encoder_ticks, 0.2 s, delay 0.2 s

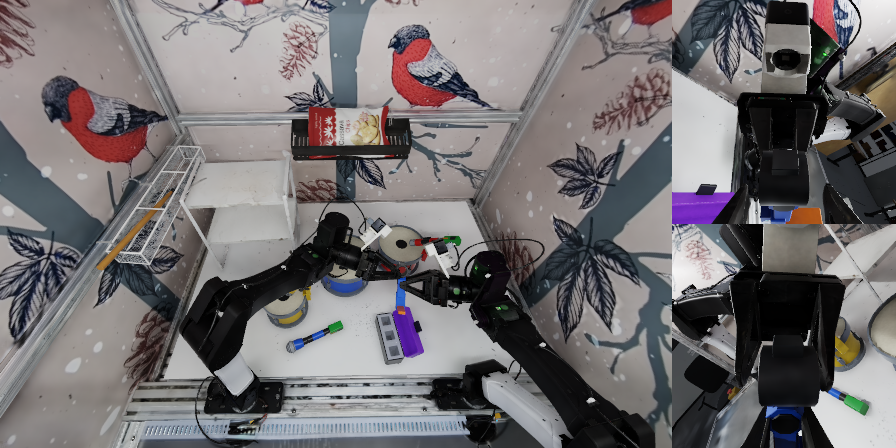R joints 11 49 30 6 -70 34, 192 -110 281, 14 99 -8, 67 -15 -72, 21. L joints -40 95 68 13 70 -34, 215 -86 298, -35 -93 -10, -64 16 75, 48. Camera -124 59 879, 65 -1 -76, -1 -100 0
2168,2603,2395,2119,1247,2437,21,1589,3132,2817,2197,2845,1657,48

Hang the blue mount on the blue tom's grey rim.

2168,2603,2395,2119,1247,2437,0,1573,3151,2830,2230,2813,1632,48
